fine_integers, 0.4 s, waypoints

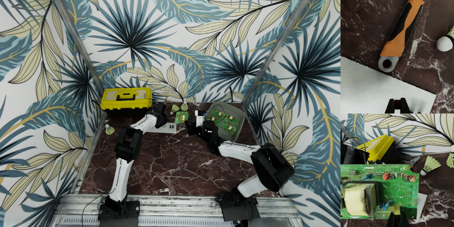R 398 -83 189, 82 52 -24, 37 -80 -48, 7. L 511 56 44, 45 -23 -86, 31 -86 39, 7. Camera -93 67 887, 63 -6 -78, -9 -100 1
39780,-8337,18939,-20702,-547,-13959,727,51105,5649,4369,26882,5769,5841,653

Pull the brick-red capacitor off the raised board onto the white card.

39435,-6554,18070,-17410,-1366,-9550,0,50288,6245,3327,27325,5860,5027,1764
